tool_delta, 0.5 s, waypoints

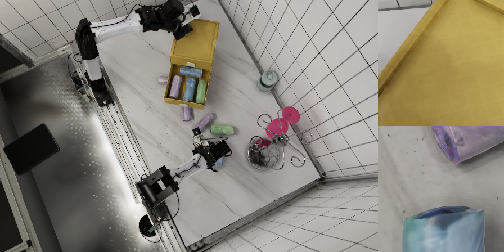R 67 1346 217, -5 90 42, 92 -12 37, 28. L 4 1155 707, 64 73 26, 38 0 -93, 0. Camera 1391, 0 97 23, 100 0 0

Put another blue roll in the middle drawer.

R516503471499500501485 L491501504501496500500
